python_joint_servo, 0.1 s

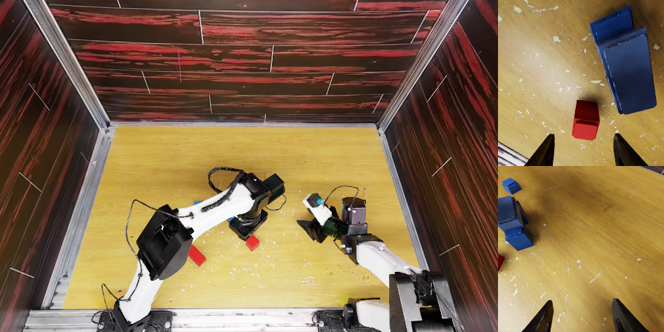R joints 2 75 23 9 -34 -27, 299 -194 82, 56 59 -59, 72 -70 -1, 56. L joints -51 123 103 -74 1 -98, 252 -6 84, -5 5 -100, 73 -68 -8, 49. Camera -82 14 970, 54 -3 -84, -1 -100 3
right.servo_j([0.040, 1.315, 0.410, 0.158, -0.591, -0.464])
right.gripper.move(0.056)
left.servo_j([-0.895, 2.153, 1.806, -1.285, 0.022, -1.707])
left.gripper.move(0.049)

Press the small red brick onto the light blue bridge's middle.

left.servo_j([-0.931, 2.104, 1.734, -1.208, 0.014, -1.633])
